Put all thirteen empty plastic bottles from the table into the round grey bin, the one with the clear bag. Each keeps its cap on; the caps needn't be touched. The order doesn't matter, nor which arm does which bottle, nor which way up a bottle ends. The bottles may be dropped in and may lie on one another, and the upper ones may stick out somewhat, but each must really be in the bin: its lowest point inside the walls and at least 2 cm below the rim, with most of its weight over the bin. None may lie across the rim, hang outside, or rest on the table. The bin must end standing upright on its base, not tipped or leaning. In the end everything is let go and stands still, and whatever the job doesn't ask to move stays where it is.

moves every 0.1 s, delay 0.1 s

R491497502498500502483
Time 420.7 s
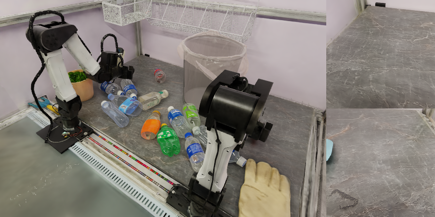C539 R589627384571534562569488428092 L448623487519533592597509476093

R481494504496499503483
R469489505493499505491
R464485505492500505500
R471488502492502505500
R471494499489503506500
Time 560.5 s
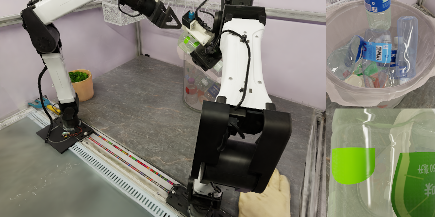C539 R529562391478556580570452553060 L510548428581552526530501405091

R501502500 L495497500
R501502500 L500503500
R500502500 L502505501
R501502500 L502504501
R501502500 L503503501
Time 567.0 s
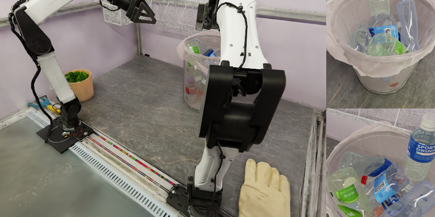C539 R543544411515544589598502482092 L491547439585551509510501401091

R502506479486500502500
R501505480486500501500
R501504480486500501500
R501504483489499501500
R502504485492499500500
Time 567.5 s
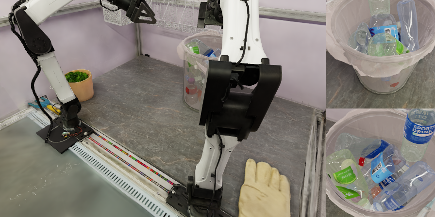C539 R544545407515556582598502481092 L492548439585551509510501401091

R501505487494499500500
R500501490496499500500
R501499492
R501497493
R500497494
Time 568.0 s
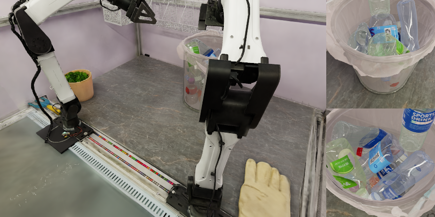C539 R544546405515560578598501480092 L492548439585551509510501401091

R499498497
hold
hold
hold
hold
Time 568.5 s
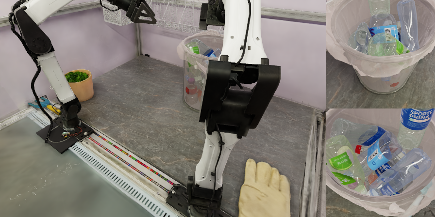C539 R545546403515561578598500481092 L492548439585551509510501401091

hold
hold
hold
hold
hold
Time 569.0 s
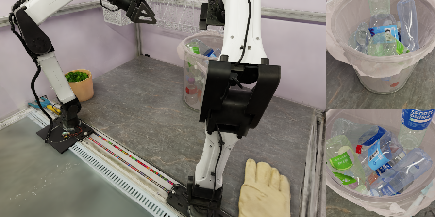C539 R544546403515561578598501481092 L492548439585551509510501401091

hold
hold
hold
hold
hold
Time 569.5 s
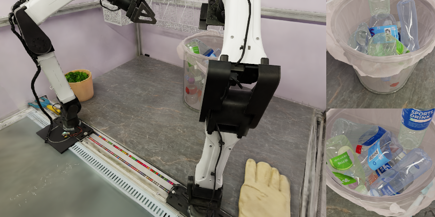C539 R544546403515561578598501481092 L492548439585551509510501401091

hold
hold
hold
hold
hold
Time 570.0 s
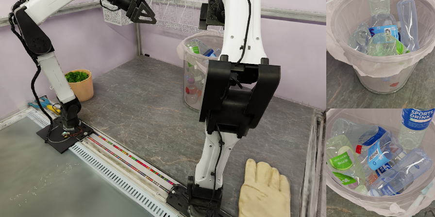C539 R544546403515561578598501481092 L492548439585551509510501401091

done
